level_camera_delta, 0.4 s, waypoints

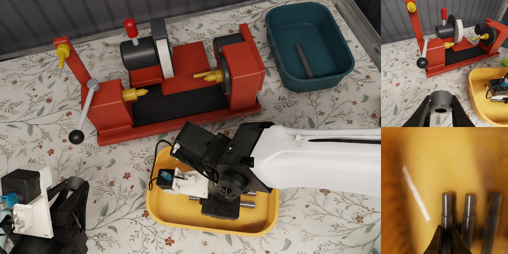R -1 604 158, -21 98 1, 15 2 99, 12. L -216 440 135, 15 37 92, 99 0 -16, 28. Camera 625, -7 88 47, 100 8 0

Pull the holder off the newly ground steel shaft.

R500500499499500500488 L500500500500500500487
